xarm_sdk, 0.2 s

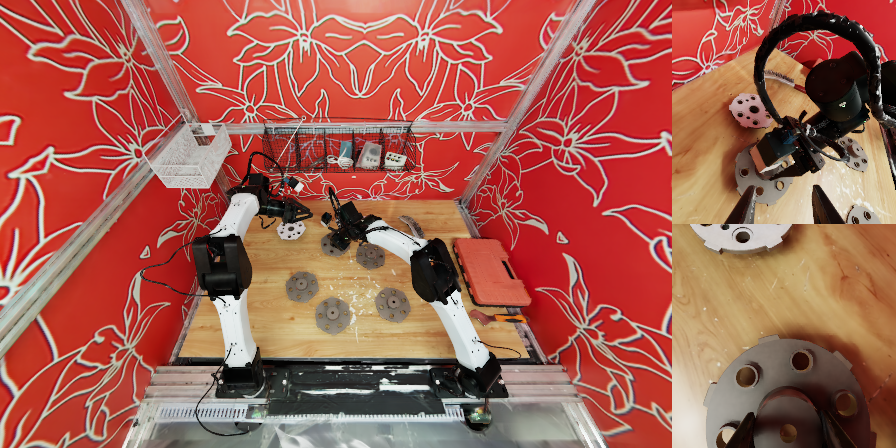R 472 71 57, 35 45 -82, 82 -58 3, 43. L 475 169 220, 18 -90 -40, -86 -34 37, 35. Camera -60 64 791, 64 1 -76, 0 -100 -1
right.set_servo_cartesian([471.6, 71.4, 56.7, 178.0, -34.4, 55.9])
right.set_gripper_position(391)
left.set_servo_cartesian([475.2, 169.4, 219.7, 137.1, -56.8, -30.4])
left.set_gripper_position(318)

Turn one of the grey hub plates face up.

right.set_servo_cartesian([493.8, 59.1, 111.7, 171.3, -44.5, 63.3])
right.set_gripper_position(0)
left.set_servo_cartesian([483.2, 150.8, 222.7, 139.8, -58.3, -31.6])
left.set_gripper_position(314)
